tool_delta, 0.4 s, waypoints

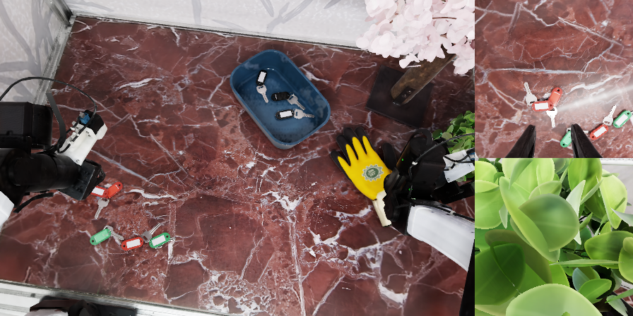R 487 668 197, 92 23 32, 33 -1 -94, 74. L -288 637 169, 12 96 25, 91 0 -42, 34. Camera 766, 1 95 30, 100 -1 0

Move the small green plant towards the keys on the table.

R546490335530500492459 L500500500500500500501
